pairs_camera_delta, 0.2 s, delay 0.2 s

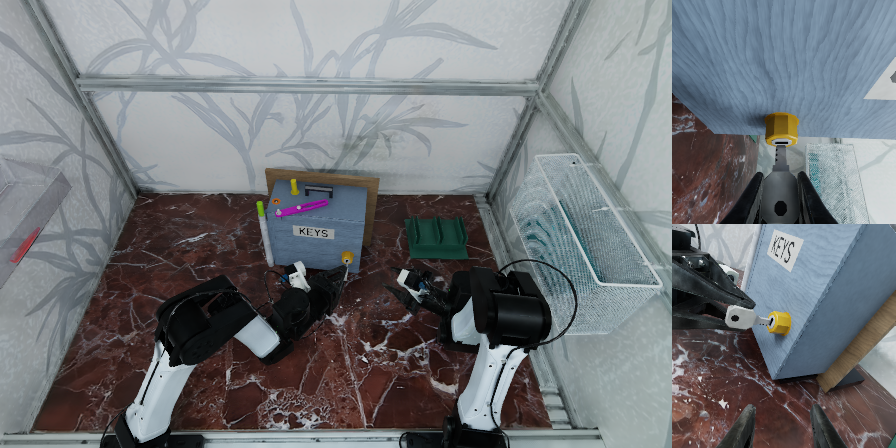R 136 133 945, -81 -38 45, 50 -84 20, 37. L 14 122 940, 60 -57 56, 4 -68 -73, 25. Camera 902, 2 -65 -76

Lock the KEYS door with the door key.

R: position x=+0 y=+0 z=+0 rotation rx=-0.1 ry=-0.1 rz=+0.0 grip=+1 | L: position x=+0 y=-3 z=+1 rotation rx=+0.0 ry=-0.2 rz=-0.3 grip=-25
